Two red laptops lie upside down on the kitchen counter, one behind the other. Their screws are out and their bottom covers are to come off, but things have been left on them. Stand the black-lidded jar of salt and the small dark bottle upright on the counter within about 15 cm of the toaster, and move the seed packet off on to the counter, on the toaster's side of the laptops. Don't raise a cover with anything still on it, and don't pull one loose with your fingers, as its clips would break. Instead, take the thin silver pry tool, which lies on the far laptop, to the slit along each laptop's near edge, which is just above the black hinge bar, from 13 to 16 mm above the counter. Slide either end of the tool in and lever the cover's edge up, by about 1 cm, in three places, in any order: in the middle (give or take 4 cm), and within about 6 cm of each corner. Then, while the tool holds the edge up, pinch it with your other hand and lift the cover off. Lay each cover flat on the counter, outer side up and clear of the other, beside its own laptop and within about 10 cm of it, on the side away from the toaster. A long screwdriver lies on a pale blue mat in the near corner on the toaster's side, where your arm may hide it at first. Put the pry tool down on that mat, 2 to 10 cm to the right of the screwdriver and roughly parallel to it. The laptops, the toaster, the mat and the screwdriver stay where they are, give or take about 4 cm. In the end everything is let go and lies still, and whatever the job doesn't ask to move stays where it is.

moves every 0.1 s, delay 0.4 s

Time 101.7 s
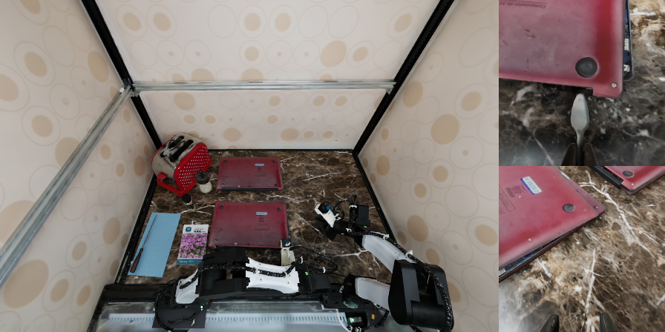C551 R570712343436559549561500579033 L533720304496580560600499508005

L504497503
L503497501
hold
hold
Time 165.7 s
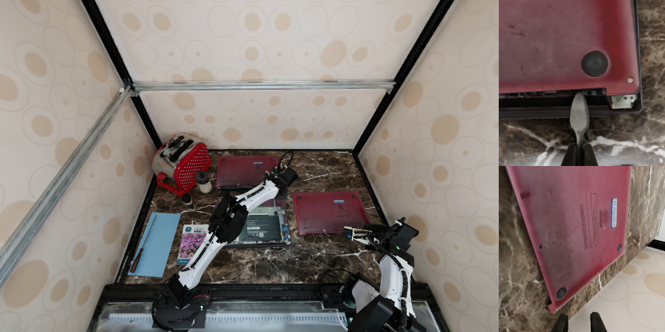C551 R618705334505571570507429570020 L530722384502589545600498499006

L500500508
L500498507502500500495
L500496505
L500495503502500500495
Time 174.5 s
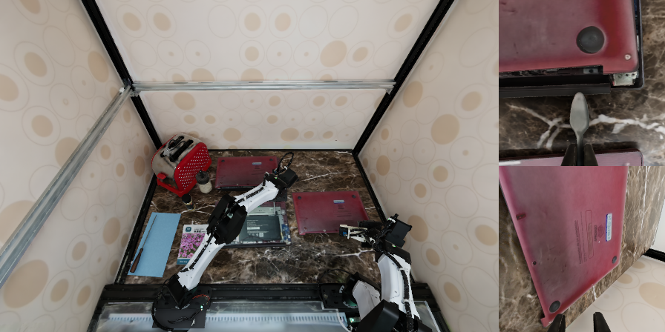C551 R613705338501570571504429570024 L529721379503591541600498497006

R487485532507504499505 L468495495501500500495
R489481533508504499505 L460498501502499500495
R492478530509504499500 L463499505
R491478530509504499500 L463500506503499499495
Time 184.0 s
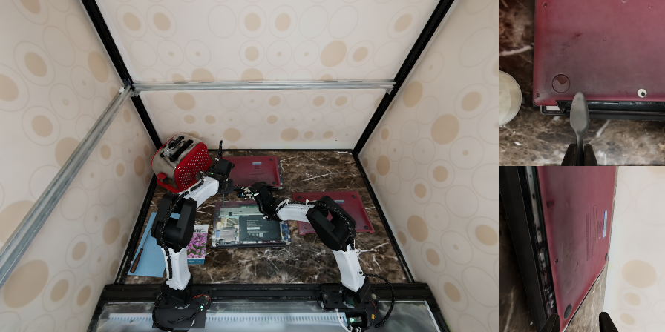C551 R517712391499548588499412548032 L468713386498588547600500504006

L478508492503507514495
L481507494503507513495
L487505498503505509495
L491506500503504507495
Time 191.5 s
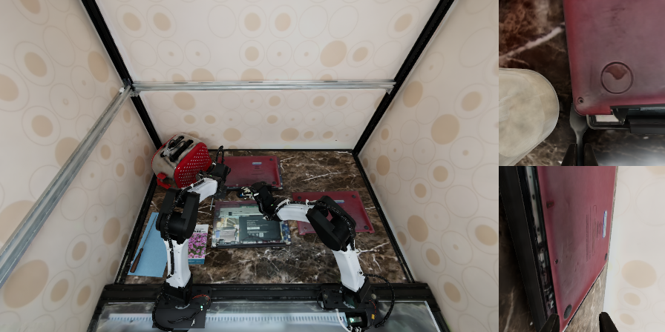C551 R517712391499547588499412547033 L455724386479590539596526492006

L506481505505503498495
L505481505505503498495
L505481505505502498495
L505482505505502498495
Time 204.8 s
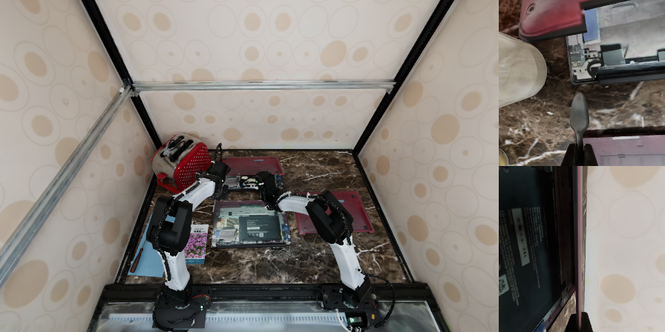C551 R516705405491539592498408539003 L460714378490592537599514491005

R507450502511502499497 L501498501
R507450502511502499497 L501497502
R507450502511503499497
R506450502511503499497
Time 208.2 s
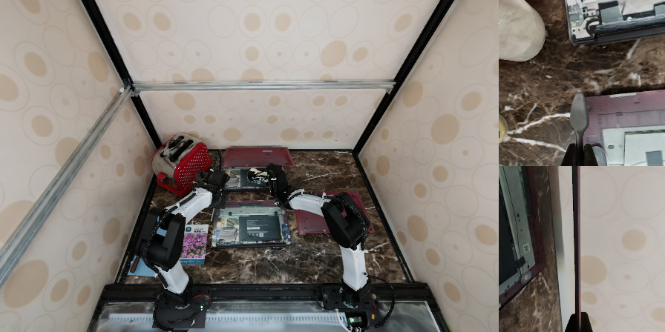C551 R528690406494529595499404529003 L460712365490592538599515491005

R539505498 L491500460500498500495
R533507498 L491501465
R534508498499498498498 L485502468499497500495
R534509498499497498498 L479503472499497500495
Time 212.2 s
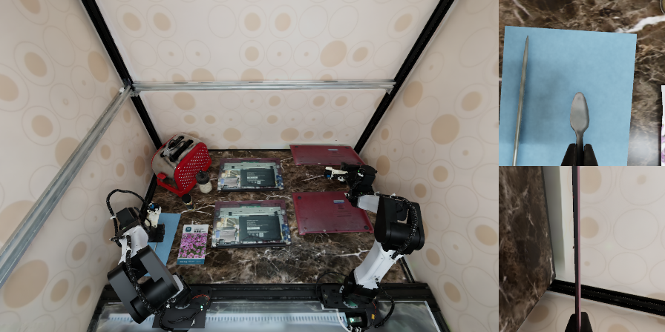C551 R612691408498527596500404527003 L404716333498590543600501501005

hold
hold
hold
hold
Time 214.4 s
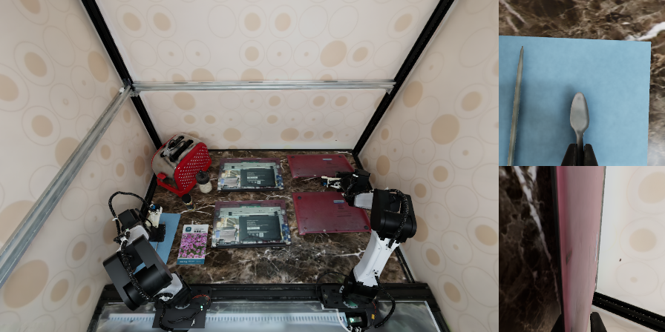C551 R612711408493545589498411545019 L402722336499589546600501499005

R501531486482502500500 L506511493
R501531486482502499500 L506511493
R500529486483501499500 L506511493
R499526486486501499500 L506510493
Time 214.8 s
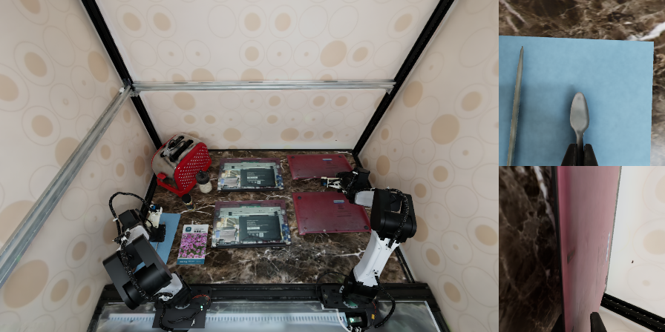C551 R612714408493553584497415553019 L402723337499589546600501499005

R498523487488500500500 L506509493
R497520487490500500500 L506508493
R497519489491500500500 L506509492
R497518489492500500500 L505507493
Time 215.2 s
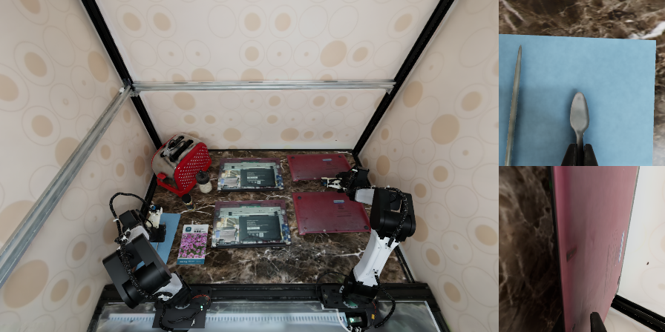C551 R613717407494560580497420560019 L402723337499589547600501499005

R497515491493500500500 L503504496
R498511493494500500500 L502503497
R498507495497500500500 L502503497
R499503498 L502503497
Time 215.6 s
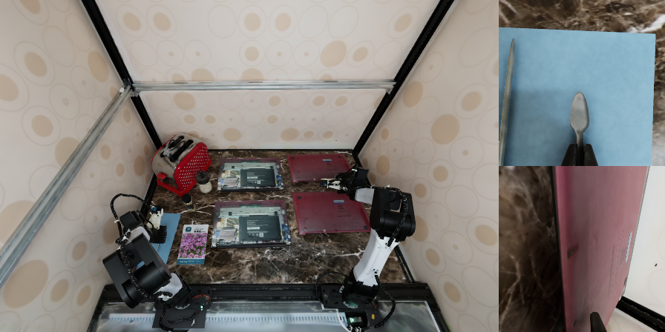C551 R613719406495563577498423563019 L403725336500589546600501499005

L502503497
L502503497
L502503497
L502503497
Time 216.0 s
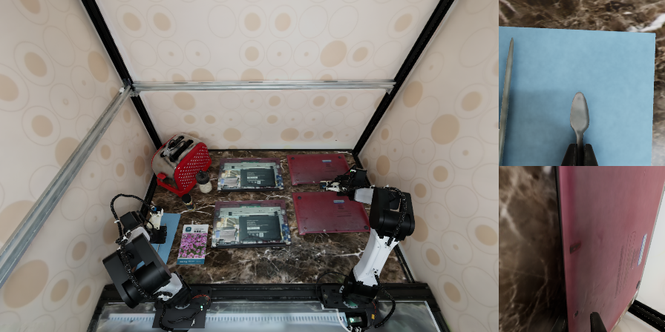C551 R613722404495568574498426568019 L403725336500589546600501499005

L502503497
L502503497
L502503497
R499500496499501500500 L502503496499499499517
R500499492498503500500 L501502496499499499517
R500499488496505500500 L501502497499499499515
R500497485496506500500 L503502498
R501488485496506501500 L504500497
R501479484497506501500 L504498497
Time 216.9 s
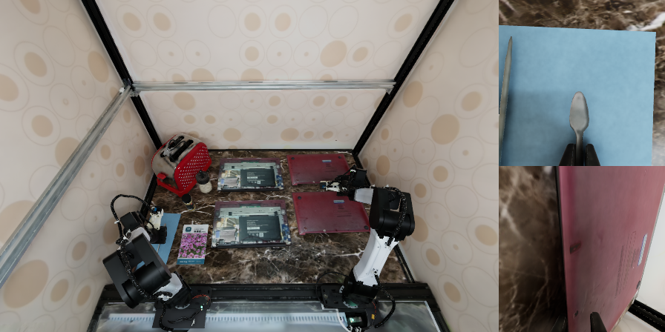C551 R613723404495568573497426568019 L402725335499589546600501500014

R500466486498505501500 L503491498
R497457487498504501500 L503483498
R495453488498503501500 L505471497
R495451490 L503459500
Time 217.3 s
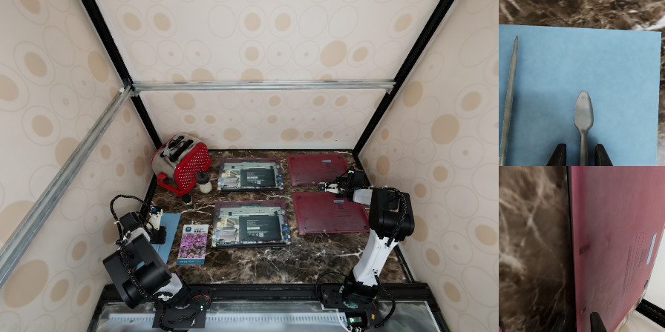C551 R612723402498570571499429570019 L402725335498589546600502500022

R498462493 L505449502503500503500
R501475493 L511448500504500503500
R502488493 L517454495503500502500
R502493493 L511468495
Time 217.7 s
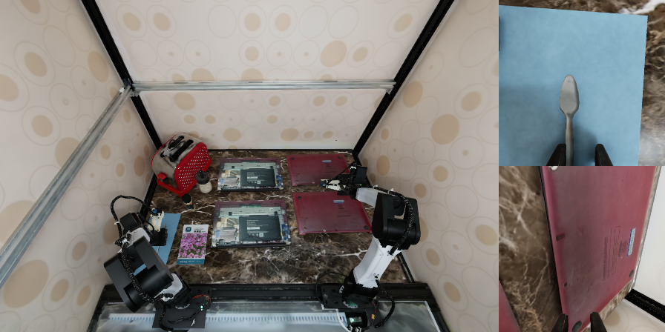C551 R611715399499571571500429571019 L405725332502591542600498500023

R502490496 L508472496
R503489497 L505473498501498503500
R503488498 L505470500503499504500
R502488500 L502468502504499505500
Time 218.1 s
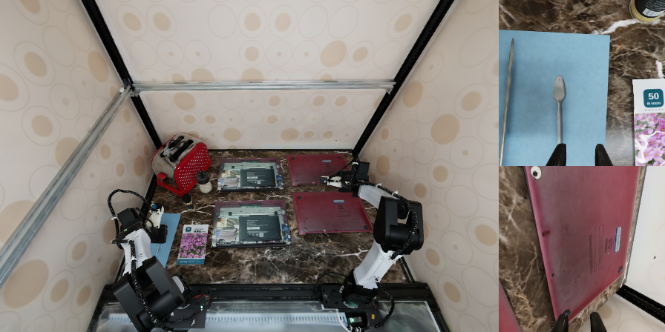C551 R610708399499571570501430571019 L409712331502590544600499499023

R502491501 L500471503504499504500
R502496501 L499475503504499504500
L499477504504499504500
R501502500 L498477504504499505500
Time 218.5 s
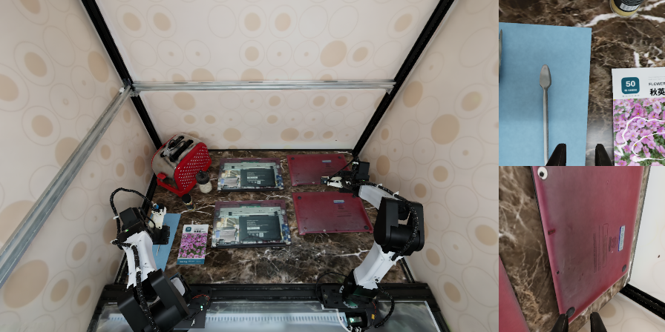C551 R610708398499573569502431573019 L413708328503591542600497499023

L498476505505499505500
L497475506505499505500
L496477507506499505500
L494479508506499505500
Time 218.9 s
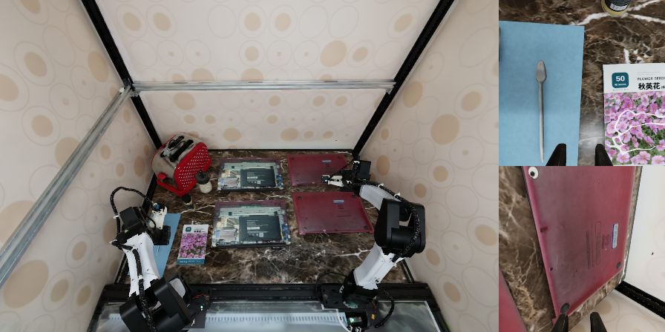C551 R610705398500571570502430571019 L416704326504591541600496500023

L493482508506499505500
L492482509505499505500
L492482509506499505500
L492482510506499505500
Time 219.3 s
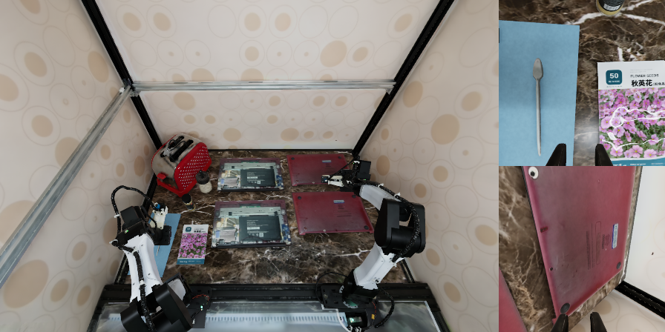C551 R610705398500571570502430571019 L417702325504591541600496500023

L493485509505500505500
L495490506504500503500
L497496504502500502500
L498498503
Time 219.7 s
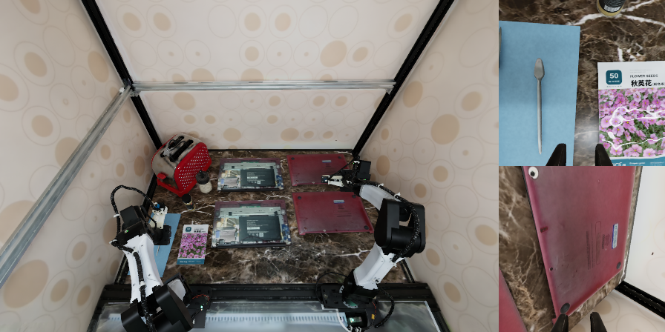C551 R610705398500571570502430571019 L417701325503591541600497500023

L498499502
L499499502
hold
hold
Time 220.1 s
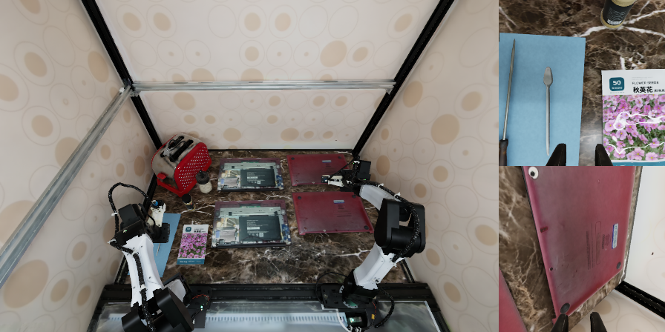C551 R610705398500571570502430571019 L416698327500590544600500500023

hold
hold
hold
hold
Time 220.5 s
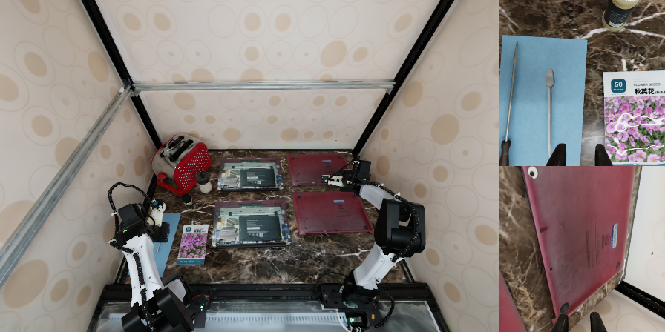C551 R610705398500571570502430571019 L415698327500589545600500500023

hold
hold
hold
hold
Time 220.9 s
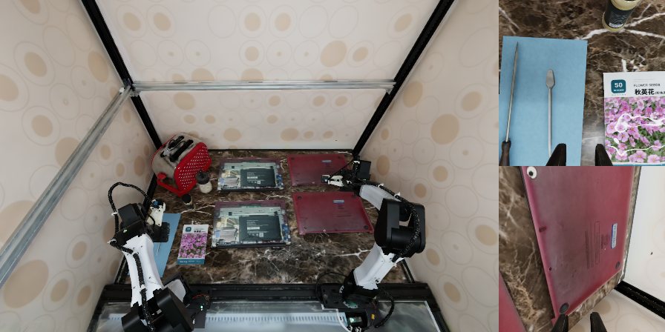C551 R610705398500571570502430571019 L415698327500589545600500500023

hold
hold
hold
hold
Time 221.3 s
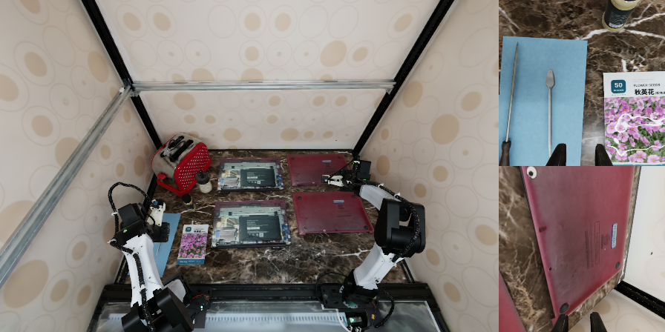C551 R610705398500571570502430571019 L415698327500589545600500500023

done
